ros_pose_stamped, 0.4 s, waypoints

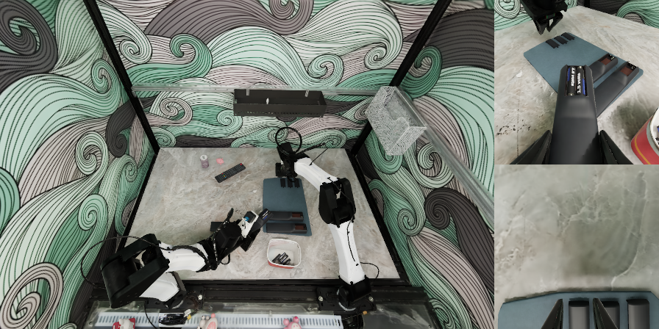R 544 -132 47, 45 -1 -89, -1 -100 0, 30. L 232 28 94, 64 -63 -45, -70 -71 0, 44. Camera -119 64 901, 64 -1 -77, 1 -100 2
right_pose: {position: {x: 0.5437, y: -0.1320, z: 0.0469}, orientation: {x: 0.973, y: -0.004, z: 0.232, w: 0.003}}
right_gripper: {position: 0.0297}
left_pose: {position: {x: 0.2323, y: 0.0277, z: 0.0938}, orientation: {x: 0.787, y: -0.323, z: 0.487, w: 0.198}}
left_gripper: {position: 0.0441}

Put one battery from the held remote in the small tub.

right_pose: {position: {x: 0.4989, y: -0.1175, z: 0.0933}, orientation: {x: 0.973, y: 0.061, z: 0.220, w: -0.032}}
right_gripper: {position: 0.0293}
left_pose: {position: {x: 0.2321, y: 0.0277, z: 0.0936}, orientation: {x: 0.787, y: -0.323, z: 0.487, w: 0.198}}
left_gripper: {position: 0.0000}
